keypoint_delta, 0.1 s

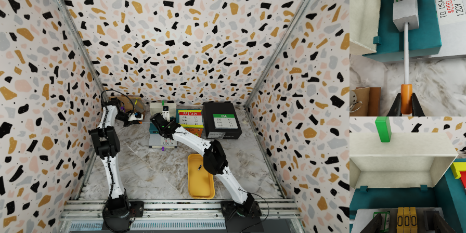R -40 752 578, 3 55 83, 100 0 -4, 68. L -230 790 587, 67 72 18, -2 26 -97, 13. Camera 905, 1 78 63, 100 -2 0

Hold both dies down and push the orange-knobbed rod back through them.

L502505501511490500510493492
